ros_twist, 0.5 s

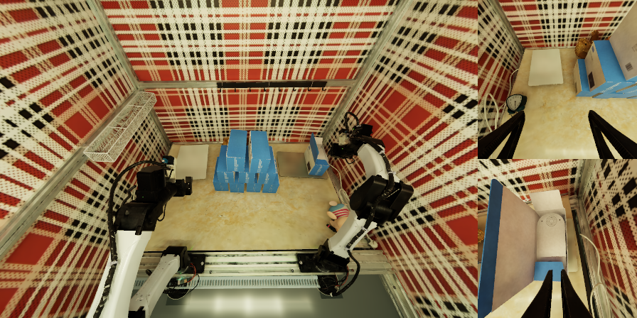R 482 -462 194, 57 1 -82, -16 -98 -12, 14. L 264 298 285, 78 -1 -62, -1 -100 0, 92. Camera -50 53 799, 63 0 -77, -1 -100 -1

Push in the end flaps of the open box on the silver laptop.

right_twist: {linear: {x: 0.031, y: 0.001, z: 0.003}, angular: {x: 0.06, y: -0.16, z: -0.04}}
right_gripper: {position: 0.031}
left_twist: {linear: {x: 0.000, y: 0.000, z: 0.000}, angular: {x: 0.00, y: 0.00, z: 0.00}}
left_gripper: {position: 0.092}
